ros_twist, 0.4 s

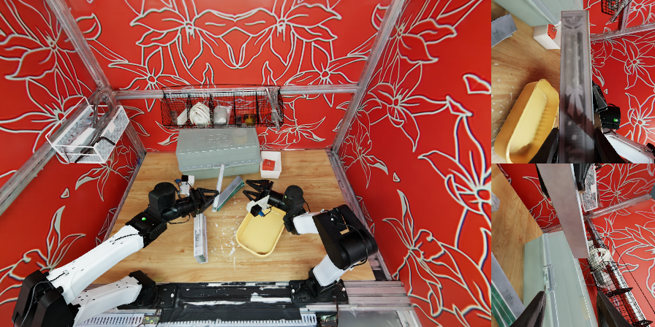R 321 -66 215, 46 88 8, 25 -22 94, 49. L 268 55 244, 51 -81 -30, -1 -35 94, 32. Camera -134 -63 859, 67 0 -74, -3 -100 -3

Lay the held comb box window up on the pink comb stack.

right_twist: {linear: {x: 0.023, y: -0.111, z: -0.014}, angular: {x: 0.33, y: 0.40, z: -0.46}}
right_gripper: {position: 0.049}
left_twist: {linear: {x: -0.066, y: 0.059, z: -0.019}, angular: {x: 0.61, y: -0.01, z: 0.10}}
left_gripper: {position: 0.025}
